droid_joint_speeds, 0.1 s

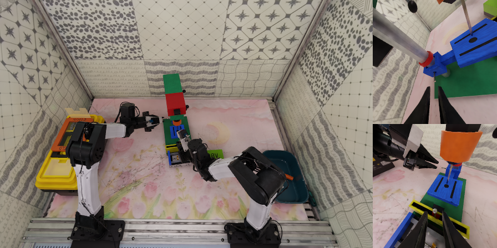R joints 41 103 40 39 6 2, 357 -10 91, 74 52 -42, 58 -82 0, 28. L joints -9 127 75 20 49 69, 505 97 91, 43 -84 -32, -75 -14 -65, 16. Camera -120 -50 883, 60 2 -80, 2 -100 0

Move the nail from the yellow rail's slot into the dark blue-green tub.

[0.00, 0.09, 0.08, 0.00, 0.00, 0.00, 0.69, 0.00, 0.00, 0.00, 0.00, 0.00, 0.00, 0.83]
